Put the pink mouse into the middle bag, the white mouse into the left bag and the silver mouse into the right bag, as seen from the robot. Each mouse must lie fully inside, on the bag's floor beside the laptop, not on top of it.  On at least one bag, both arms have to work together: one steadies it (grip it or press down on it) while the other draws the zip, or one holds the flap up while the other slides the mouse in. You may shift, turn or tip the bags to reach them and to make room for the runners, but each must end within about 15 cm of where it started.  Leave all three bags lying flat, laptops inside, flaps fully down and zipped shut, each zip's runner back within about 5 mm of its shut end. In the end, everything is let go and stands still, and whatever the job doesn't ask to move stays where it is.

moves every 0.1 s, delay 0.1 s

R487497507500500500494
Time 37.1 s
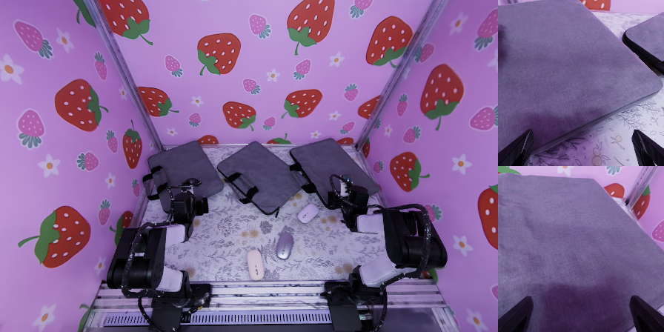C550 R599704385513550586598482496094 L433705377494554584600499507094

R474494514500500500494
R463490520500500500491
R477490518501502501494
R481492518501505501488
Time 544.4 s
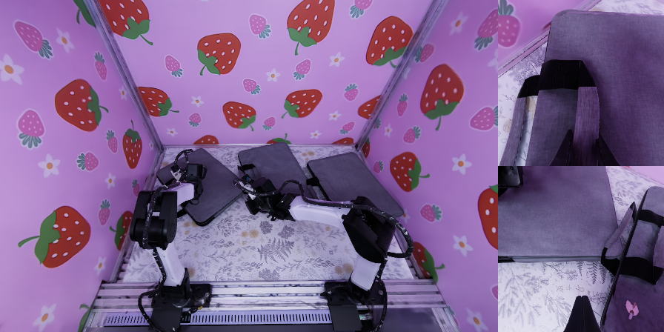C550 R492693370448566554572500570000 L417706393448569551572504569019

L502515495499501495500
L502513495498501495500
L502512495498501495500
L502512495498502495500
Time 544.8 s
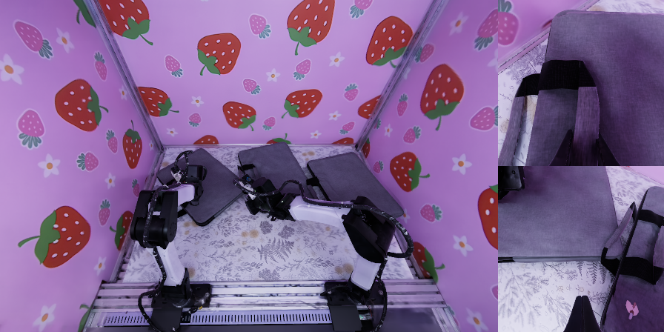C550 R492693370448566554572500570000 L417707393448568551572504569019

L502512495498502495500
L502512495498501495500
L503510495497501496500
L503509495497501497500
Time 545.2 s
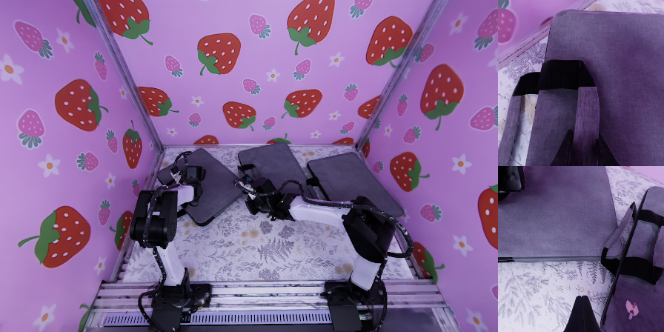C550 R492693370448566554572500570000 L417708392450569552573501569019

L503507495497501498500
L502506495497501498500
L502506495497501499500
L502505496497501499500
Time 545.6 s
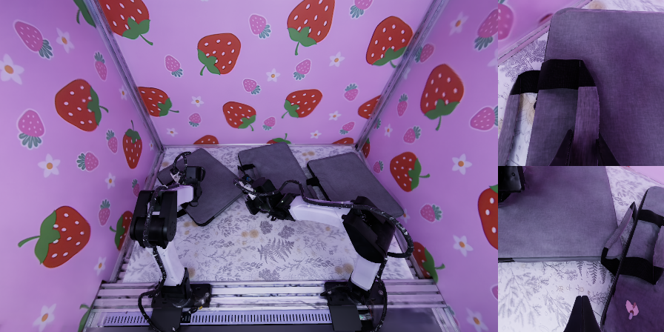C550 R492693370448566554572500570000 L417709392451570552573500569019

L502504496497501500500
L502504496497501500500
L502504496497501500500
L502504496497501500500
L502504496497501500500
L502503497
L502503497
L502503497
L501502498
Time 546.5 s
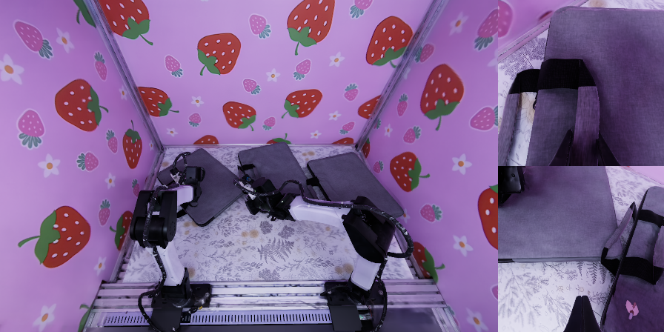C550 R492693370448566554572500570000 L417710392451571551573500569020

hold
hold
hold
hold
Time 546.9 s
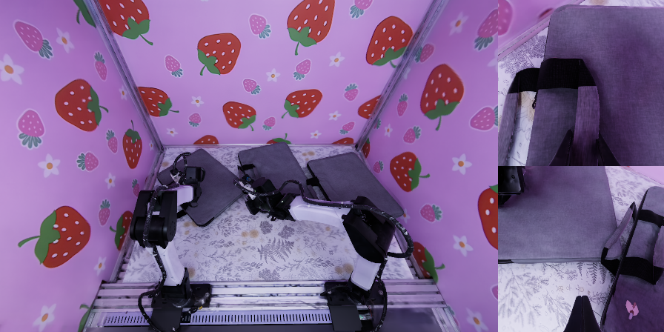C550 R492693370448566554572500570000 L417710392451571551573501569019

L500500500500500500522
L500500500500500500522
L500498502501500500515
L502499503
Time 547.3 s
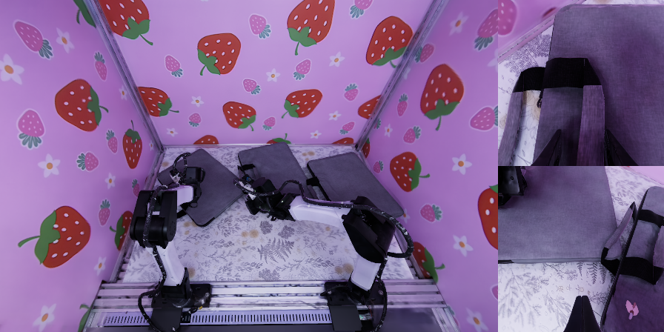C550 R492693370448566554572500570000 L416710390450571549572503569040

L502499503
L501499503
L501484503
L502469503
L502465503
L497456504503502500500
L493447508506504501500
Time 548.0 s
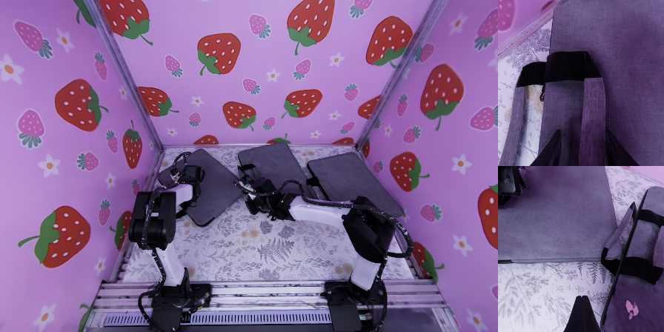C550 R492693370448566554572500570000 L418708388453576546574506567040

L490450509507511501500
L486457510507517500500
L484467508506522500500
L485475506505525500500
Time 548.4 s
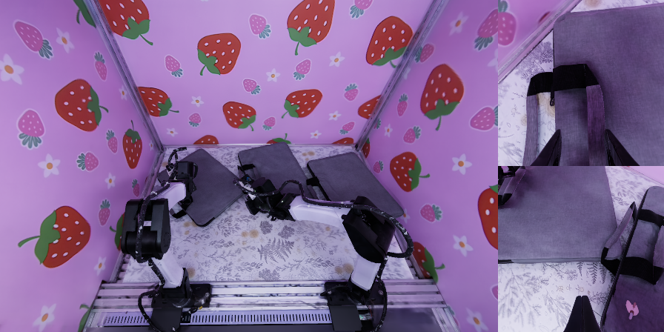C550 R492693370448567554572500570000 L414701387462578550582504557040

L487478507505527500500
L488474511507529501500
L488472512508530501500
L489471512509530501500
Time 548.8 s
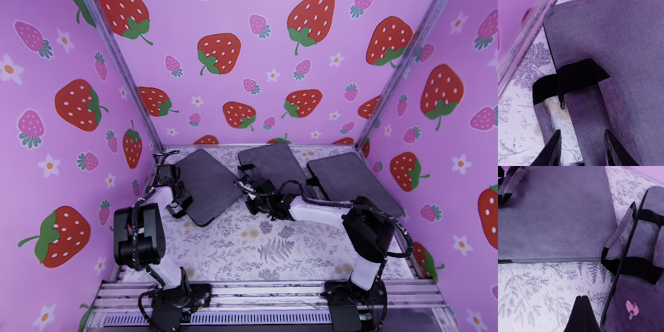C550 R492693370448567554572500570000 L409702384479582553594502535040

L489473512509530501500
L491474511508530501500
L492474513508531502500
L493475515507531503500
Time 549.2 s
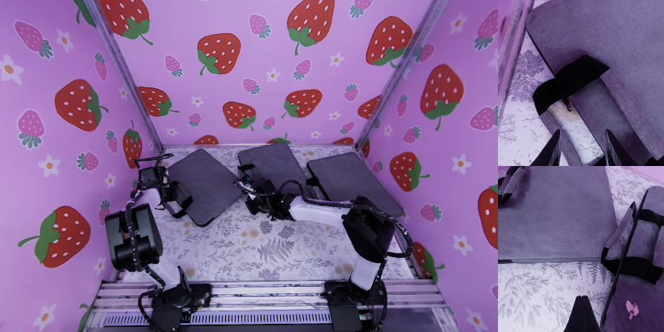C550 R492693370448567554572500570000 L405701383497582557600497509040

R489501510500499500500 L495480514506528504500
R478503521500498500500 L496485512505525503500
R469503530 L496486510505523503500
R467502531500496500500 L494485510505521503500
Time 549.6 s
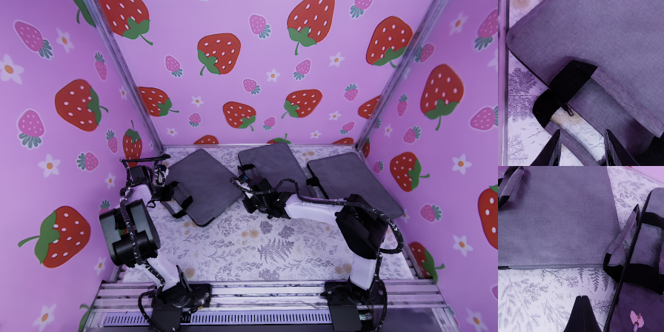C550 R486695375448566554571500570000 L404701383512583555599496484040

R469502529500496499500 L493485510506521503500
R471503529499496498500 L493486510505520503500
R473505529499496498500 L493487509505520503500
R474507529498495497500 L493488508505520503500
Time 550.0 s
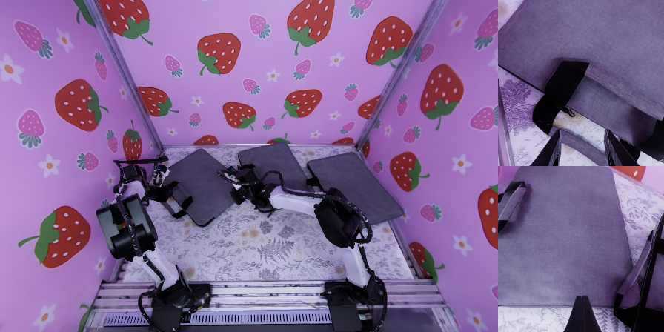C550 R473695385445564553569500572000 L403701384523583551594495466040

R475509529498495497500 L493488508505520503500
R478514526498496497500 L493490507504522503500
R481520521497496496500 L493491507503525503500
R491529511497497496500 L492501505503525503500
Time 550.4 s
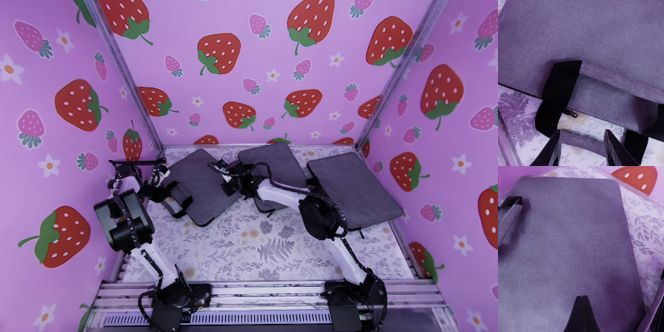C550 R463698395443564552567500574000 L401702384533584544585495447040

R498533504497497496500 L491510502502525503500
R505530500497498497500 L492516500502522502494
R505522501 L493515501503519502494
R504517502 L493509504504516503495
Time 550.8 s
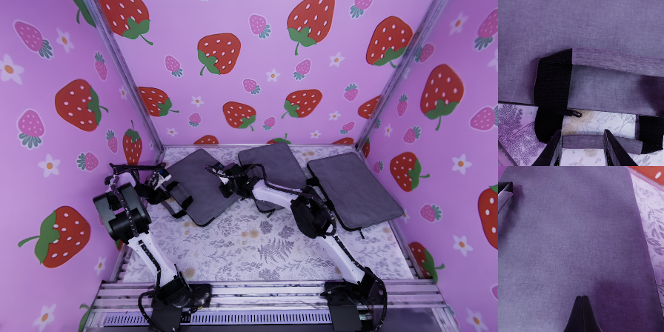C550 R462706395444566549566500575000 L399709383541585534571494430035

R503513503 L494502506505512503500
R503513503 L493495509505508503500
R503515502 L494492508505504502500
R504517502 L494491508505502502500
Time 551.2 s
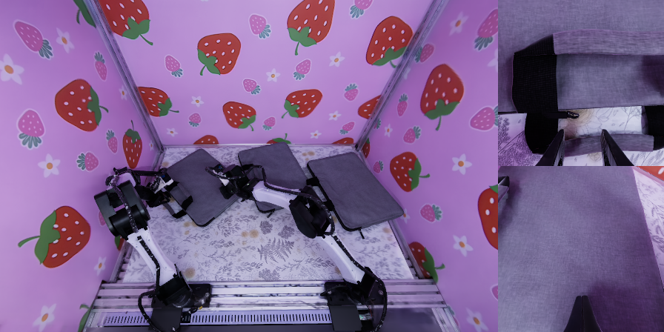C550 R462708396443566549566500575000 L399712383544585530563495423034

R505519501 L494491508504500501500
R504516501 L494491508504500501500
R504515502 L494491508504499501500
R504513502 L495492507503499501500
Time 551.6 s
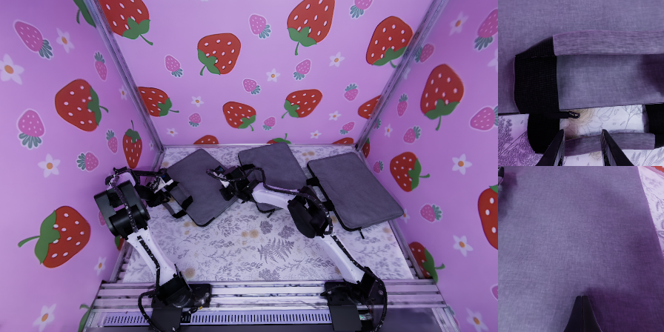C550 R462711396443566549566500575000 L399711383543585531563497422034

R504513502 L497495505
R505513501 L498496504
R505513501 L499497503
R506513500499499497500 L499499502
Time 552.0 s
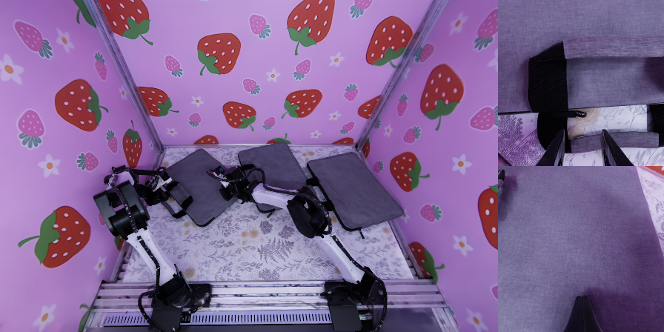C550 R462711396443565550566500575000 L398710384543584533563498422034

R506513500499499497500
R506513500499499497500
R506513500498500497500
R506513500498500497500
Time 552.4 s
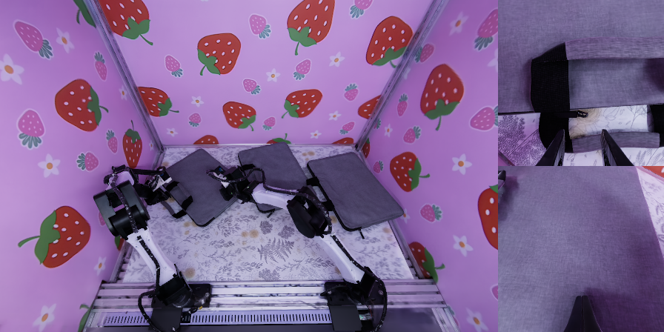C550 R462711396442564550565500576000 L398710385543584533563498422034

R506513499498500497500
R506512499498501497500
R506512498497501497500
R506512498497501497500
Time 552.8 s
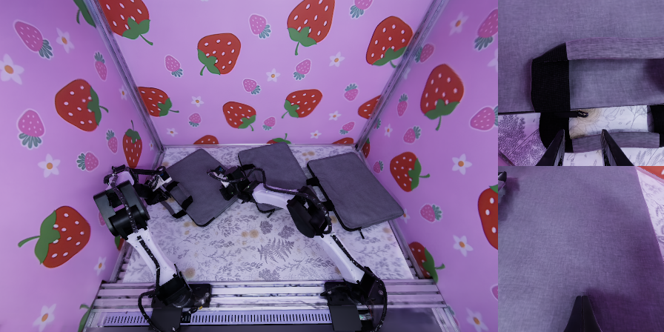C550 R462711397441564550565500576000 L398710385543584533563498423034

R506512498497501497500
R505512498497501497500
R505511497497501497500
R505511497497501497500
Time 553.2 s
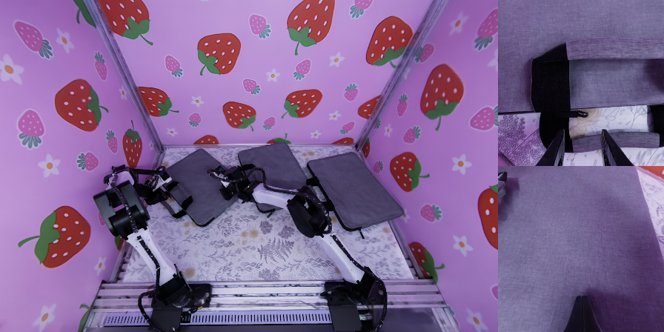C550 R462711397441564550565500576000 L398710385543584533563498423034

R505511497497501497500
R505511497497500497500
R504510497498500497500
R504509498498500497500
R503509498498500498500
R503509498498500498500
R503508498498500498500
R503509498498500498500
R503509498498500498500
R503508498498500498500
R503509498498500498500
R503509498498500498500
R503509498498500498500
R503511498498500498500 L501505501
R503513498498500498500 L501510502500501500500
R503514498498500498500 L502511502
R503514498498500498500 L503512501
R503514498498500498500 L503511501
R503514498498500497500 L504511500
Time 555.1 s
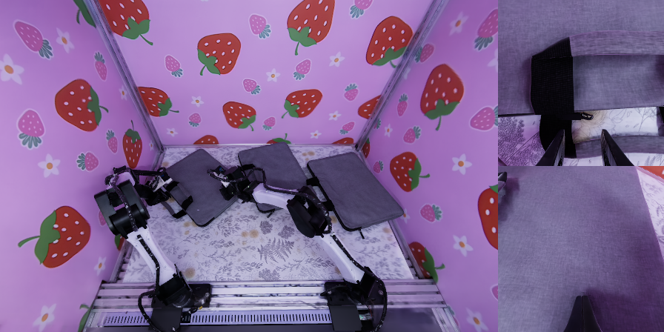C550 R462711397441563550565500576000 L397713386542584534563499423034

R504514498498500497500 L504510498
R504514498498500497500 L506511497
R503514498498500497500 L506510496
R504514498498500498500 L508510497
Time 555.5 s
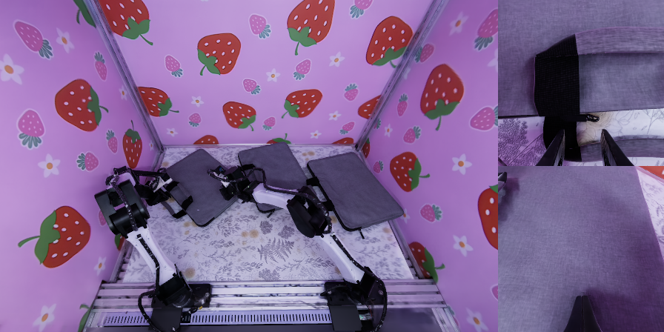C550 R462711397441563550565500576000 L396714387542584535563501423034

R504514498498500497500 L509510497
R503514497498500497500 L509509497
R504514497498500497500 L509508496
R504514497498500497500 L508507496
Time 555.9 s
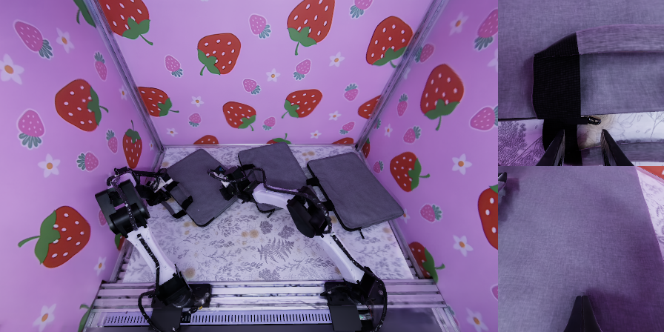C550 R461711397441563550565500576000 L397715387541584535563501423034

R504514497498500497500 L508506495
R504514497498500497500 L508506495
R504514497498500497500 L508506495
R504514497498500497500 L507505496
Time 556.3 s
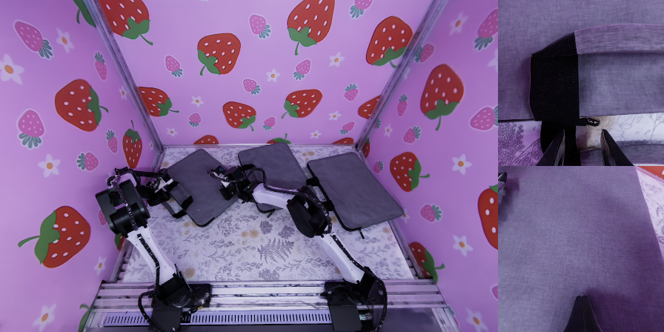C550 R461711397441563550565500576000 L398716386542584534563499423034

R504514497498500497500 L504503498
R504514497498500497500
R504514497498500497500
R503514497498500497500
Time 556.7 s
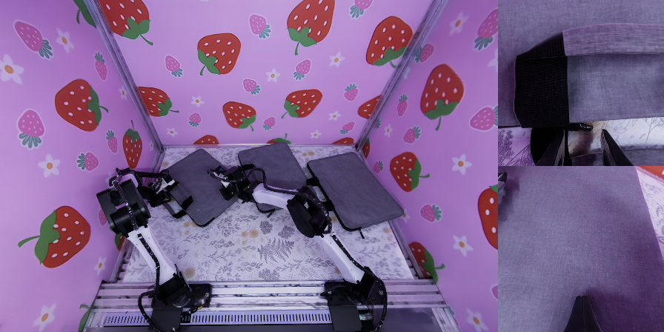C550 R461711397441563550565500576000 L399717386543584533563498422034

R504514498498500497500
R504514498498500497500
R504514497498500497500 L503500497501501499495
R504514498498500497500 L506500494502502498495
R504514497498500497500 L509499492503503497495
R504514497498500497500 L510495494505504497500
R504514498498501497500 L511492493505504497500
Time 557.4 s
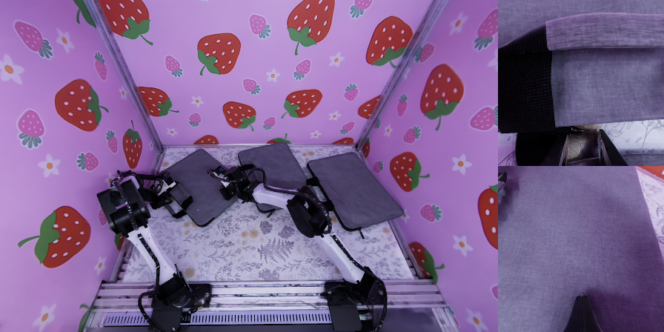C550 R461711397441563550565500576000 L400719385545583533562498422028

R504514497498500497500 L514491489504505496500
R504514497498500497500 L517491487503505495500
R504514497498500497500 L519491485502505493500
R504514497498500497500 L520491483502505493500
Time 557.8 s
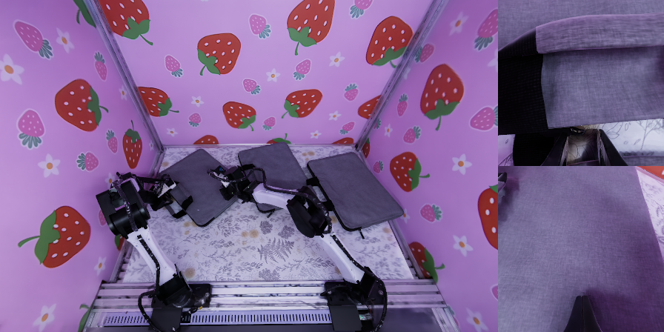C550 R461711397441563550565500576000 L402719383546581536560501420028

R504514497498500497500 L521491482502505493500
R504514497498500497500 L521491481501504492500
R504514497498500497500 L521491481501504492500
R504514497498500497500 L521491481501504492500
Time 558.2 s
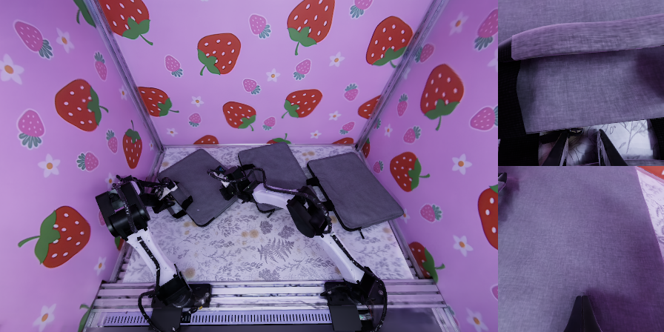C550 R461711397441563550565500576000 L405719381550578538559502419028

R504514497498500497500 L521491481501504492500
R504514497498500497500 L521491480500504493500
R504514497498500497500 L521491480499503493500
R504514497498500497500 L521491479499503493500
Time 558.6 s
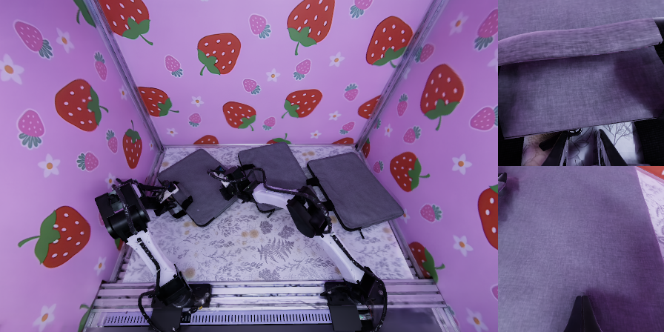C550 R461711397441563550565500576000 L408719379553575540557503418028

R504514497498500497500 L521491479499502493500
R504514497498500497500 L521491478499502493500
R504514497498500497500 L521491478498502494500
R504514497498500497500 L521491479498502494500
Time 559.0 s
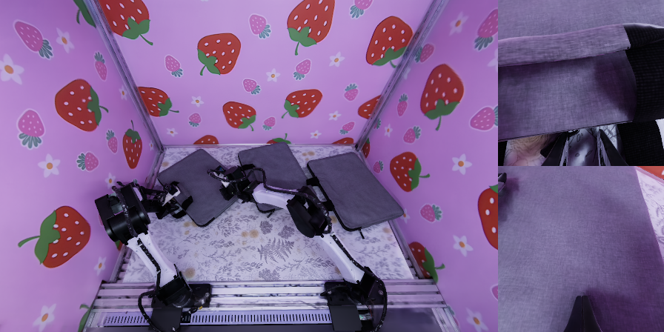C550 R461711397441563550565500576000 L411719375555573541557503418028

R504514497498500497500 L520491479498502494500
R504514497498500497500 L520491479498502495500
R504514497498500497500 L520492479497502495500
R504514497498500497500 L520492479497502496500
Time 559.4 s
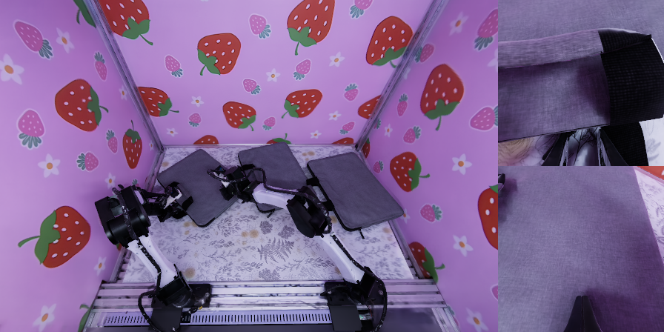C550 R461711397441563550565500576000 L414718372556572541557503418028

R504514497498500497500 L520492479497502496500
R504514497498500497500 L521492479497501496500
R504514497498500497500 L520492480497501496500
R504514497498500497500 L520492480497501496500
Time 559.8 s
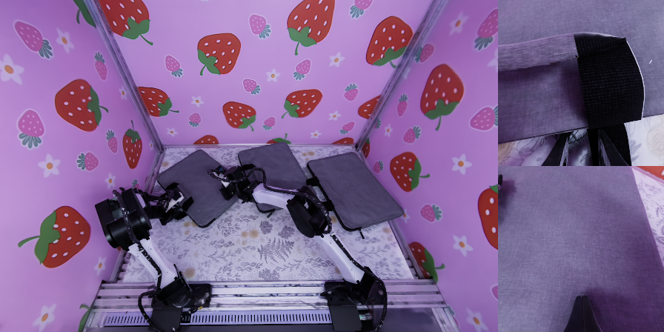C550 R461711397441563550565500576000 L417718369556572541556503418028

R504514497498500497500 L520492481497500496500
R504514497498500497500 L520492481497500496500
R504514497498500497500 L519492481497499496500
R504514497498500497500 L519492482497499496500
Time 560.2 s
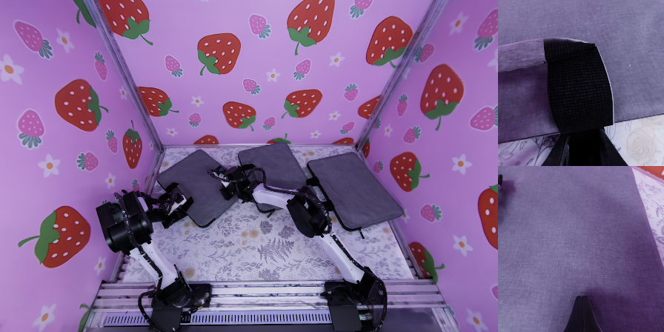C550 R461711397441563550565500576000 L421718365556572541557503418028

R504514497498500497500 L518492483497499497500
R504514497498500497500 L517493484497498497500
R504514497498500497500 L515493486498498497500
R504514497498500497500 L513493489498498498500
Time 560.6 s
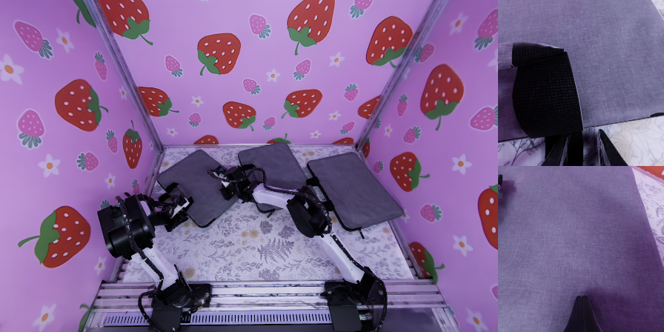C550 R461711397441563550565500576000 L424718361556571542559501419028

R504514497498500497500 L511493490
R504514497498500497500 L511494491499498499500
R504514497498500497500 L510494491500498499500
R504514497498500497500 L508494493500498499513
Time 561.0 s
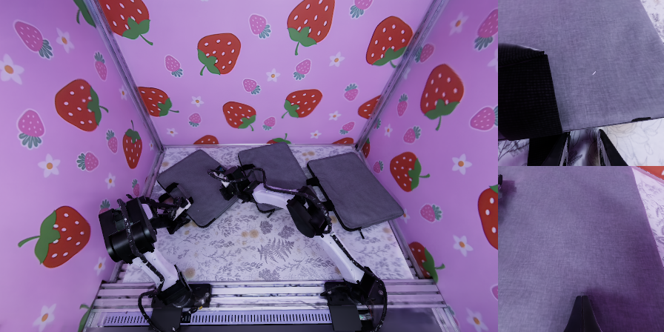C550 R461711397441563550565500576000 L427718359556571542561500420028

R504514497498500497500 L505494496500499499513
R504514497498500497500 L503493498500500500507
R504514497498500497500 L501492501
R504514497498500497500 L501492501
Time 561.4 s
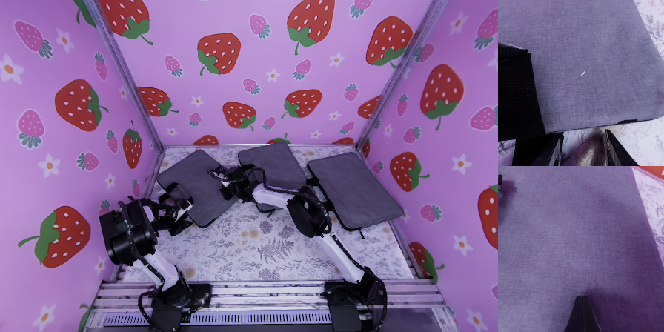C550 R461711397441563550565500576000 L428719358557571542561498421040

R504514497498500497500 L500492501
R504514497498500497500 L500493501
R504514497498500497500 L500496500
R504514497498500497500 L500498501
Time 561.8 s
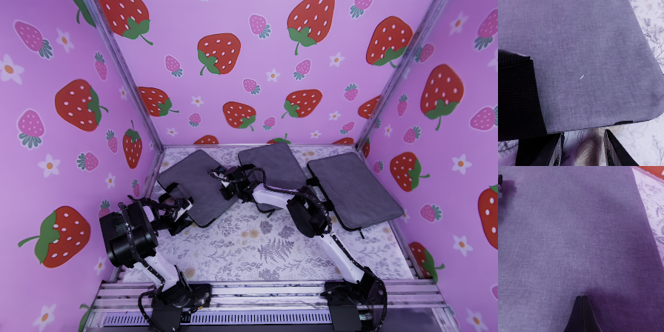C550 R461711397441563550565500576000 L428717358556571542561499421040

R504514497498500497500
R504514497498500497500
R504514497498500497500
R504514497498500497500
R504514497498500497500
R504514497498500497500
R504514497498500497500
R504514497498500497500
R504514497498500497500
R504514497498500497500
R504514497498500497500 L499500500500500500494
R504514497498500497500 L499499500500500500494
R504514497498500497500 L499500500500500500488
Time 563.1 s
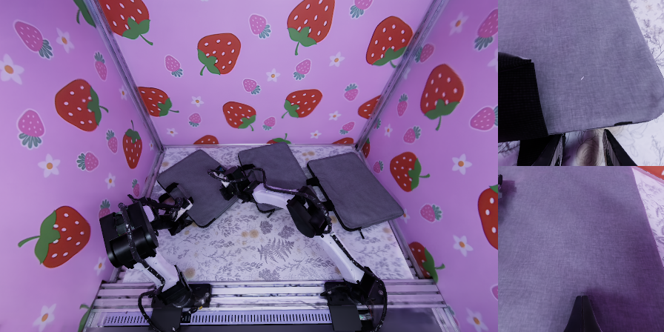C550 R461711397441563550565500576000 L428716358556571542561499421035

R504514497498500497500 L500500499500500500488
R504514497498500497500 L500500499500500499488
R504514497498500497500 L500501498500500499491
R504514497498500497500 L500501498500500499495
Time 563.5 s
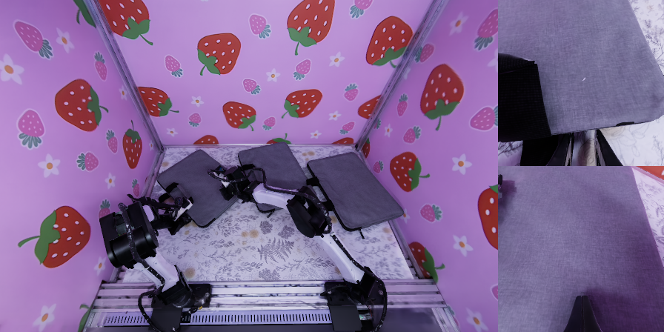C550 R461711397441563550565500576000 L428716359556571543561500421019

R504514497498500497500
R504514497498500497500 L501501498
R504514497498500497500 L501501498
R504514497498500497500 L502501498
R504514497498500497500 L505501495499498499500
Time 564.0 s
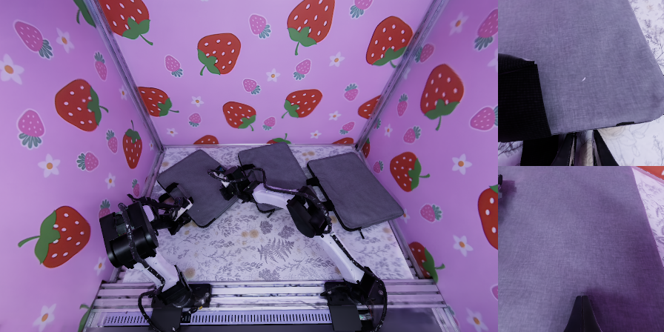C550 R461711397441563550565500576000 L428716358556571543561500420017

R504514497498500497500 L508501492499495499500
R504514497498500497500 L511501490499493499500
R504514497498500497500 L511501490499492500500
R504514497498500497500 L511502493499494500500
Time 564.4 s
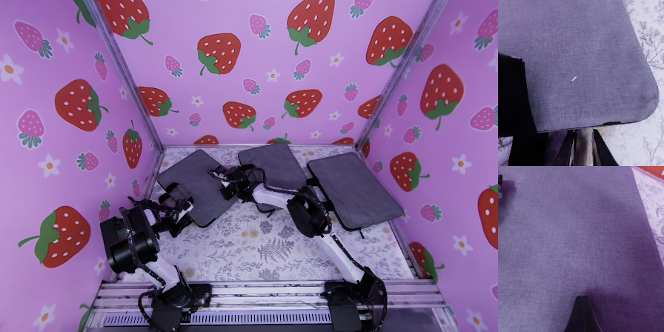C550 R461711397441563550565500576000 L431716355555570545564499423017

R504514497498500497500 L510502495499496501500
R504514497498500497500 L510502496
R504514497498500497500 L510502496
R504514497498500497500 L509502495
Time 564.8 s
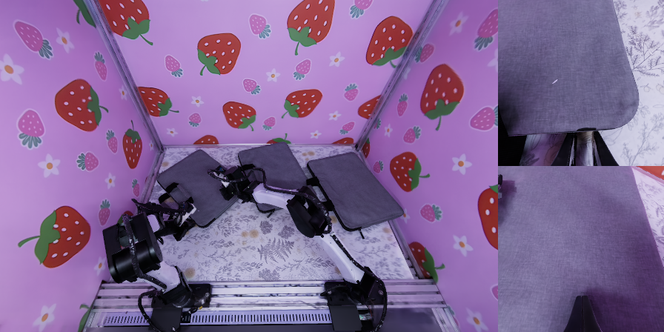C550 R461711397441563550565500576000 L435716352554570546566498425017

R504514497498500497500 L509502495
R504514497498500497500 L507502496500493502500
R504514497498500497500 L505502498501487502500
R504514497498500497500 L504502499501482502500
